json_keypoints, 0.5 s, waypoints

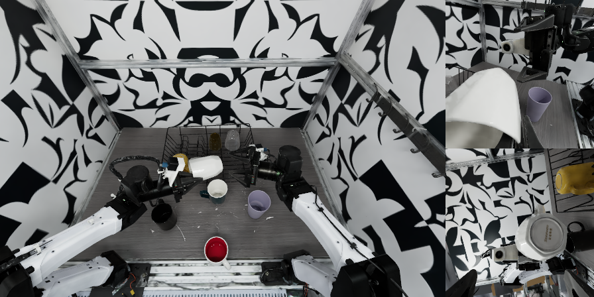R 288 -95 291, 29 95 -10, -15 -5 -99, 94. L 250 19 260, 31 -95 -9, -94 -32 14, 6. Camera -52 -56 802, 62 -1 -78, -1 -100 1
{"right": {"points": [253.6, -209.5, 302.3, 297.2, -92.3, 347.1, 279.6, -98.2, 234.7]}, "left": {"points": [212.4, 132.5, 270.8, 237.7, 14.8, 262.3, 262.5, 23.4, 258.6]}}

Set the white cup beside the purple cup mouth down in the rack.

{"right": {"points": [253.5, -209.5, 302.3, 297.0, -92.2, 347.6, 279.3, -98.1, 234.3]}, "left": {"points": [213.8, 132.0, 284.3, 243.4, 15.3, 282.7, 262.2, 21.8, 281.2]}}
